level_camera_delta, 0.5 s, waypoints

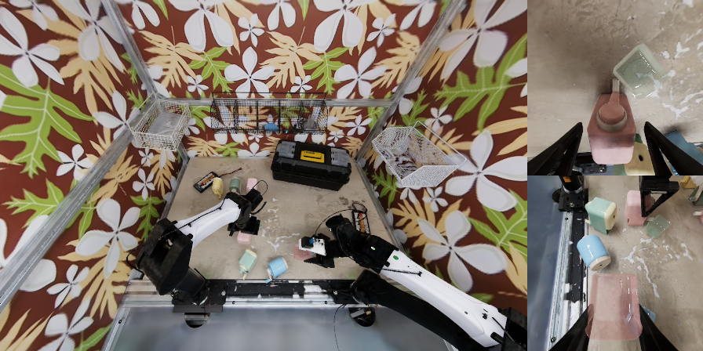R 166 676 162, -65 75 6, 9 1 100, 53. L -81 727 268, 0 100 0, 99 0 -14, 81. Camera 795, 0 78 63, 100 0 0

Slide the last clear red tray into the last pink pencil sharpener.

R500500500500500500459 L498518498499500501499
